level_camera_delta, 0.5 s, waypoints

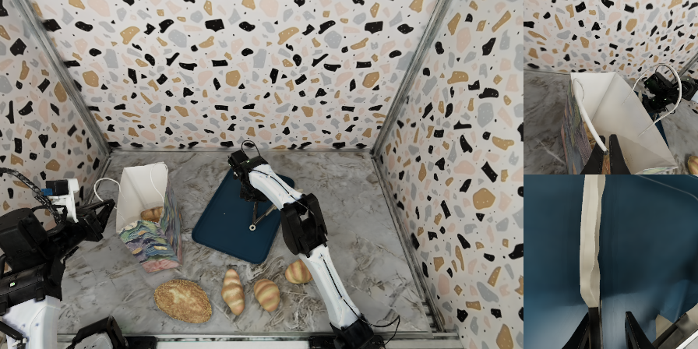R 4 843 614, 18 94 29, 98 -13 -16, 31. L -362 566 388, 35 26 90, 91 -33 -25, 4. Camera 879, 1 76 65, 100 -1 0

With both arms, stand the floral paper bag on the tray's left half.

R480416476505486506501 L500500500500500500496
